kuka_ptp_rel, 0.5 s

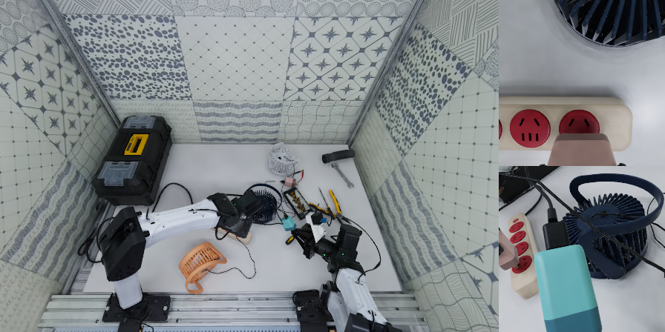R joints -18 49 6 2 -60 -17, 222 -218 99, 60 73 -33, 65 -69 -34, 6. L joints -59 106 81 -50 -11 -31, 244 -17 93, 26 -10 -96, -41 -91 -1, 40. Camera -100 -50 884, 62 0 -78, 0 -100 0

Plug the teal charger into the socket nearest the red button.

R: GRIP(0.0)
L: PTP_REL {A1 0.05, A2 -0.03, A3 -0.06, A4 0.08, A5 0.01, A6 0.04}
L: GRIP(0.0)
